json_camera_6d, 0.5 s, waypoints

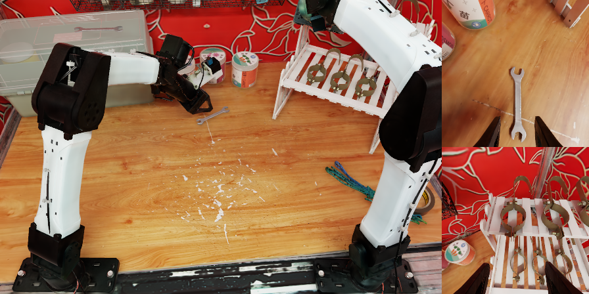R 236 -298 763, 37 -25 89, 90 32 -28, 61. L -45 -122 961, 52 25 82, 56 63 -54, 37. Camera 708, 1 -65 -76
{"right": {"position": [0.236, -0.298, 0.763], "rotation": [0.215, -0.912, -0.349, 0.903, 0.321, -0.285], "gripper": 0.061}, "left": {"position": [-0.045, -0.122, 0.961], "rotation": [0.652, -0.735, -0.189, 0.555, 0.632, -0.541], "gripper": 0.037}}

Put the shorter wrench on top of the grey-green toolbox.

{"right": {"position": [0.236, -0.298, 0.763], "rotation": [0.214, -0.913, -0.348, 0.903, 0.320, -0.285], "gripper": 0.060}, "left": {"position": [-0.028, -0.103, 0.997], "rotation": [0.644, -0.745, -0.174, 0.571, 0.619, -0.539], "gripper": 0.037}}
